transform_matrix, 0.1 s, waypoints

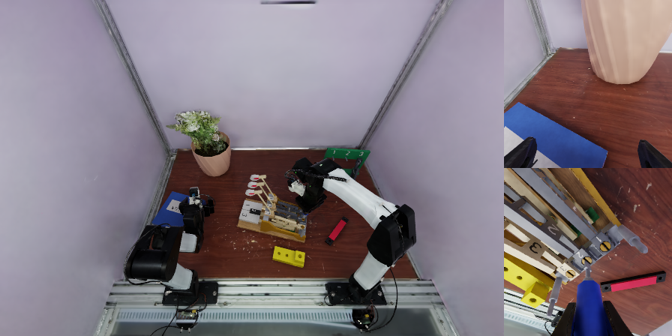R 268 -145 155, 0 -2 -100, 56 -83 2, 23. L 358 325 95, 94 19 -28, 17 -98 -8, 86. Camera -123 67 884, 64 1 -77, 0 -100 -1
right matrix: 0.828 0.561 0.000 0.268 0.561 -0.828 -0.023 -0.145 -0.013 0.019 -1.000 0.155; gripper: 0.023
left matrix: 0.287 0.169 0.943 0.358 -0.033 -0.982 0.186 0.325 0.957 -0.084 -0.276 0.095; gripper: 0.086

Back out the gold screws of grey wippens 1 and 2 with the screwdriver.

right matrix: 0.815 0.579 -0.014 0.270 0.578 -0.815 -0.026 -0.141 -0.027 0.013 -1.000 0.149; gripper: 0.013
left matrix: 0.286 0.169 0.943 0.358 -0.032 -0.982 0.186 0.325 0.958 -0.084 -0.276 0.095
